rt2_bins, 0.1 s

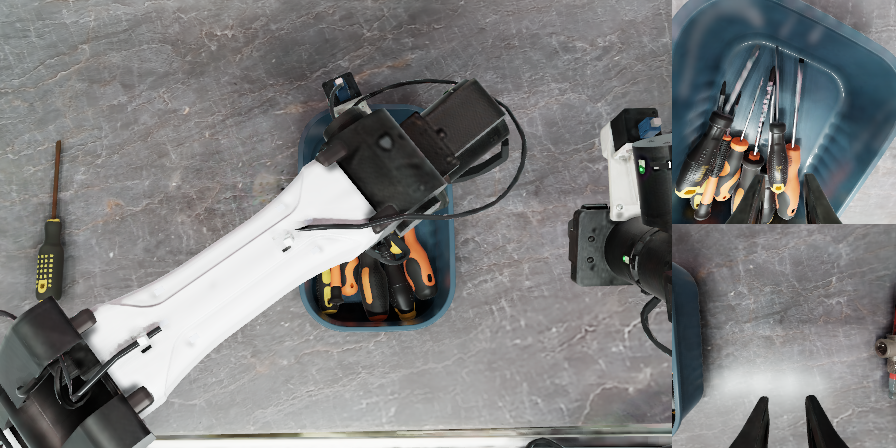R 256 -251 124, 33 6 -94, 3 -100 -5, 28. L 295 -51 89, 15 -5 -99, 36 -93 10, 29. Camera 159 -1 777, 16 0 -99, -1 -100 0

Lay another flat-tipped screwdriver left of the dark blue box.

0 128 128 128 128 128 128 180 128 128 124 130 129 128 176
